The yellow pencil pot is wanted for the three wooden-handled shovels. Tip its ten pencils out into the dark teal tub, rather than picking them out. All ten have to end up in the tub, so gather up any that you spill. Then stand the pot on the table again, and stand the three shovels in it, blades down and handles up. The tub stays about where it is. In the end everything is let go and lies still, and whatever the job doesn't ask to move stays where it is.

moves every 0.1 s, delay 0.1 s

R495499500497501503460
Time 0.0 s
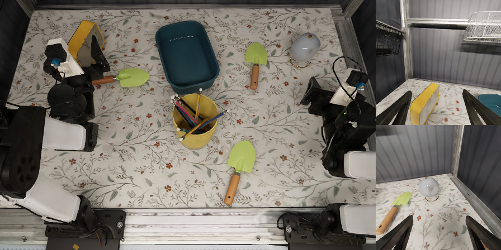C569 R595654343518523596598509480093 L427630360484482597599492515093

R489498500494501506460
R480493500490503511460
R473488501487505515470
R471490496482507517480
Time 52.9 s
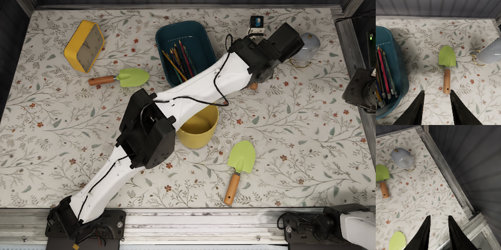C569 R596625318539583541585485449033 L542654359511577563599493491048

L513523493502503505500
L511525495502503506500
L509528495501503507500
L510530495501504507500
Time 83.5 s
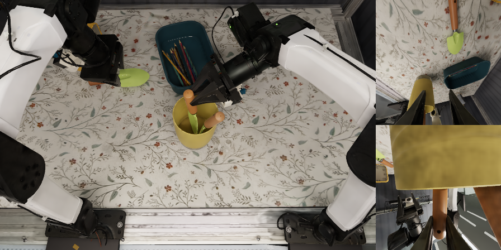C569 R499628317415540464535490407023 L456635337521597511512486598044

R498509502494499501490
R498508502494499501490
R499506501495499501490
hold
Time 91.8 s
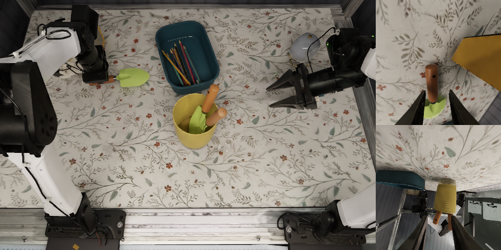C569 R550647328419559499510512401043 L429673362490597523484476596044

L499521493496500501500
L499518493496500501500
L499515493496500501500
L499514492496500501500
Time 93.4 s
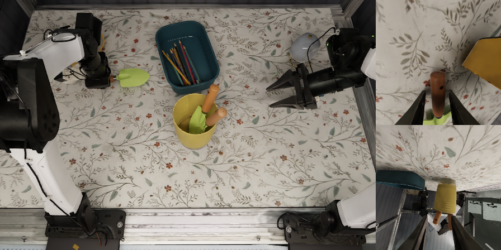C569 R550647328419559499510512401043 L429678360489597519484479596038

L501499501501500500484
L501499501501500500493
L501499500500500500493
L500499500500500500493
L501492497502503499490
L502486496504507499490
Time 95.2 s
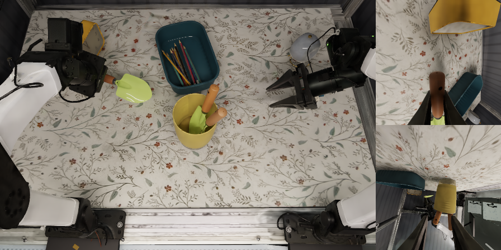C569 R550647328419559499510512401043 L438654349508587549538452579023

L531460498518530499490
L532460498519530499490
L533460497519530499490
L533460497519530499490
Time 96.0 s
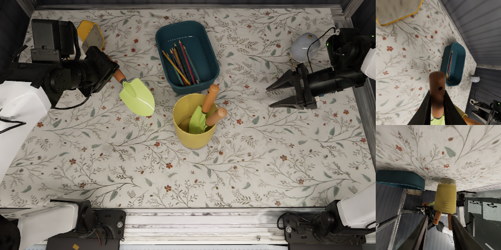C569 R550647328419558499510512401043 L452638344534574558569438538023

L535458493521530498490
L535456492522530498490
L535454491523530498490
L535452491524530498490
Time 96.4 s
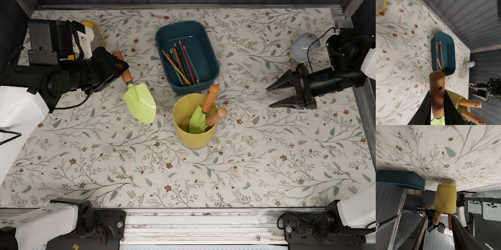C569 R550647328419558499510512401043 L459633341548567556576436512023

L535450490524531497490
L535449490525531497490
L534449488525531497490
L535451486524530497490
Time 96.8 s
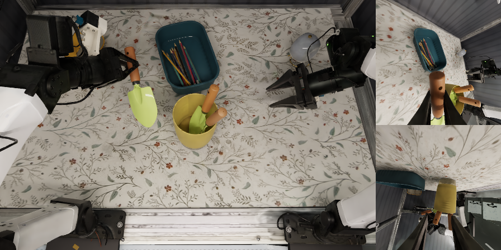C569 R550647328419558499510512401043 L467626339562560551575436484023

L534452484524530496490
L534453483524530496490
L533455482523530496490
L533456481523530496490
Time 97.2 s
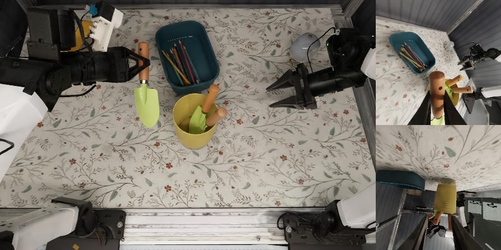C569 R550647328419558499510512401043 L475618335573552543568441456023

L533459481523530496490
L532463481522530496490
L531466480521530495490
L531466479521530495490
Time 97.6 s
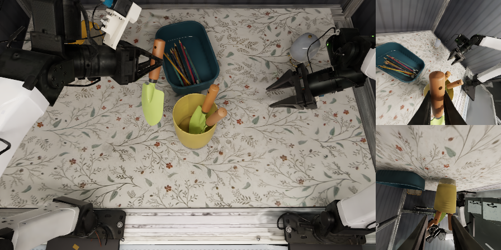C569 R550647328419558499510512401043 L483611331583546532554451432023

L530467478521530494490
L530468477522530494490
L529470476522530493490
L529472475521529493490
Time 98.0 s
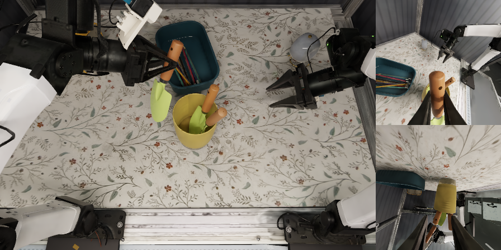C569 R550647328419558499510512401043 L492606326589542517534463414023

L529474475521529493490
L529476475521529492490
L528479475521529492490
L527482474520529491490
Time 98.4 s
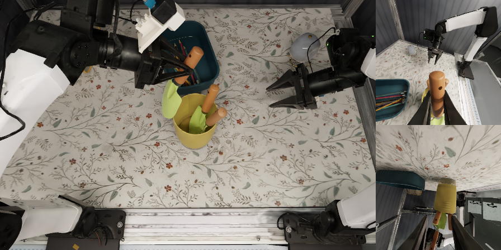C569 R550647328419558499510512401043 L500603321592540501511477403023

L526485474520529491490
L524486474519527490490
L518486479515521490490
L515487481513519490490
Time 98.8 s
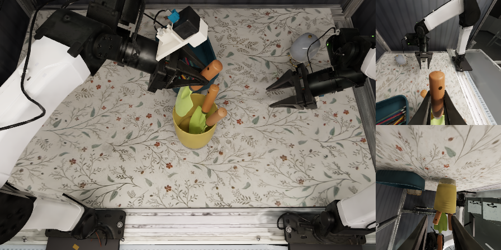C569 R550647328419558499510512401043 L508604316590540485487493401023

L513486483512517490490
L514487485511517491490
L512487485509515491490
L510487487507513491490
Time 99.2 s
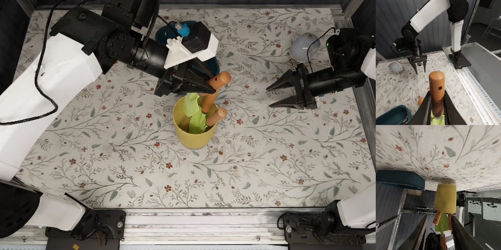C569 R550647328419558499510512401043 L511605312589540478474502403023

L509487487506512491490
L509486488505511491490
L510487489505512491490
L509486489505511491490
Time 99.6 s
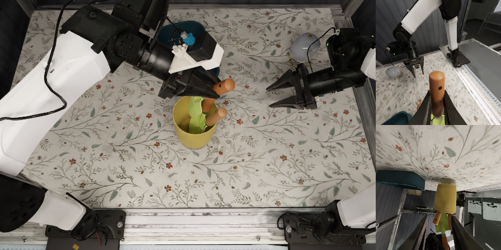C569 R550647328419558499510512401043 L513606310587541473467508406023

L507485491503509491490
L505484492502507492490
L505483493501506492490
L505483494500505492490
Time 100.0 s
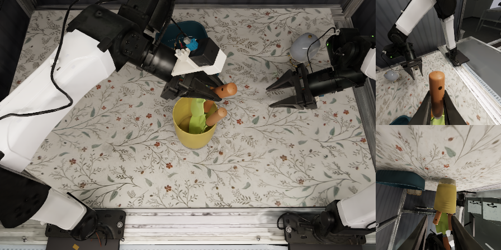C569 R550647328419558499510512401043 L514607309586541471463511408023

L505483494500505492490
L504485495500504493490
L503489496500503495490
L502494498500502497490
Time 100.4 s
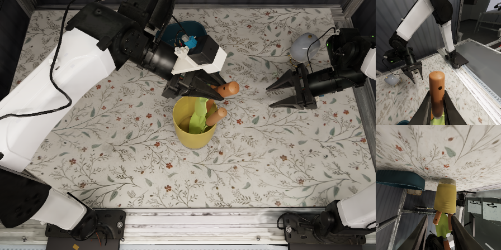C569 R550647328419558499510512401043 L515604308587537468461513409023

L501497499
hold
hold
hold
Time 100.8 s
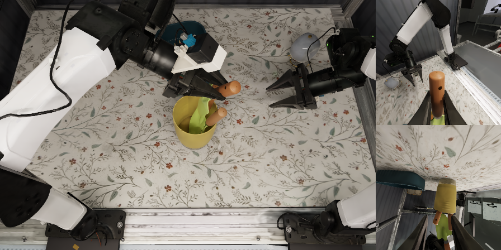C569 R550647328419558499510512401043 L515603308587535467460514409023

L497507502499499500490
L495514502498498499490
L490527503497496499490
L486535502496494499490
L483533504497493497490
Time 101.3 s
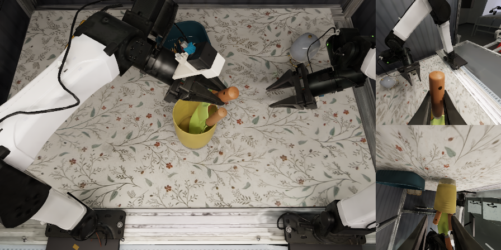C569 R550647328419558499510512401043 L515610307587535465460510409023

L483528505499493495490
L486528505499494495490
L488528505500494496490
L491518504500495497490
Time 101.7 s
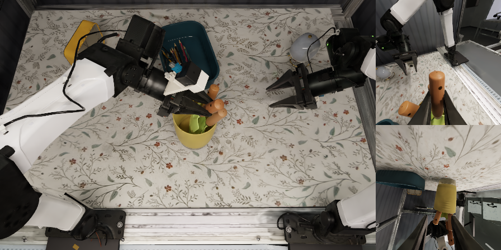C569 R550647328419558499510512401043 L510623308590532469466506406023

L492514504501496497490
L493509503502497496490
L492512502501497497490
L493511501500497498490
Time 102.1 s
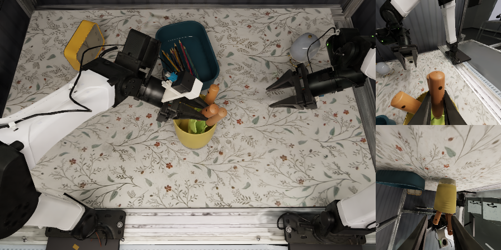C569 R550647328419558499510512401043 L509630309591530471468506405023

L493508501500497499490
L494507501500497499490
L494508501499497499490
L494509501499497500490
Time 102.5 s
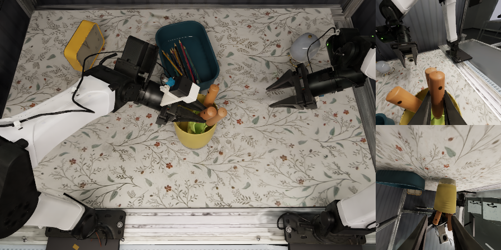C569 R550647328419558499510512401043 L508633309592529472469507405023

L494509501499497500490
L494508501
L494507501498498500490
L495505501498498501490
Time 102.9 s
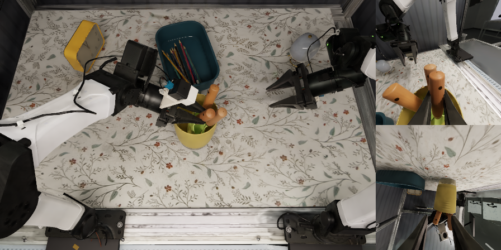C569 R550647328419558499510512401043 L508635309592528473470508405023

L495504500498498501490
L495505500498498501490
L495505500498498501490
L495505500498498501490
L496504500498498501490
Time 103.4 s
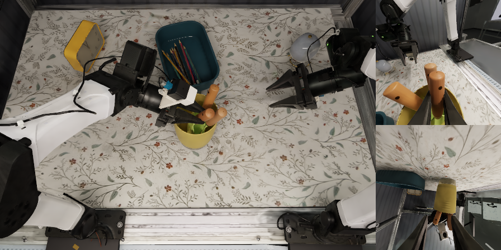C569 R550647328419558499510512401043 L507635309592528473470508405023

L498501500
hold
L499498500
L499498500
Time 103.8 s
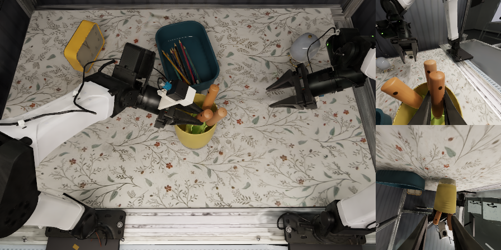C569 R550647328419558499510512401043 L507637309592528474471505404023

hold
hold
hold
hold
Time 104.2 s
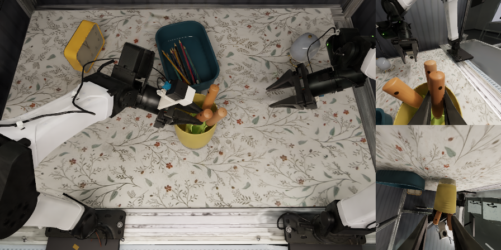C569 R550647328419558499510512401043 L506636309593528474472506404023

hold
hold
L500501500500500500522
L500501500500500500522
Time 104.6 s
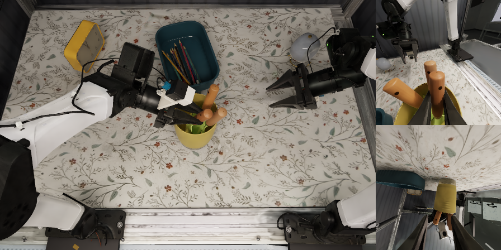C569 R550647328419558499510512401043 L506636309593528474472506404025

L500501500500500500516
hold
hold
hold
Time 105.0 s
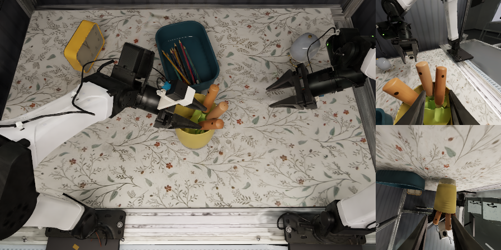C569 R550647328419558499510512401043 L506636309593528474472506404044

L496497502
L491494503
L483488505
L478480506
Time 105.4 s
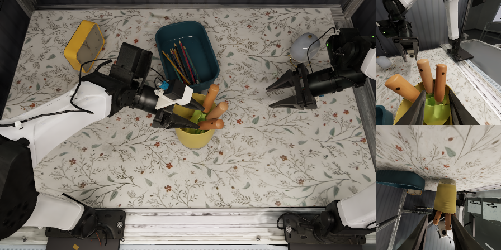C569 R550647328419558499510512401043 L504636310593528475473505404044

L474475506500501498500
L472476503499500498500
L471476503496497496500
L470474506495495494500
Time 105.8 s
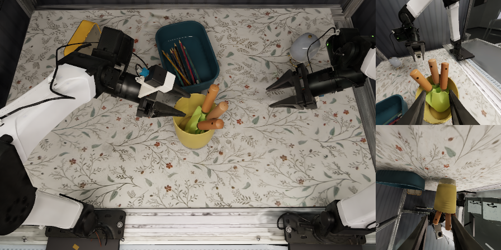C569 R550647328419558499510512401043 L496629315594528480476510403044

L474472507496494492500
L479471507497495491500
L489479501497498493500
L496484498498500495500
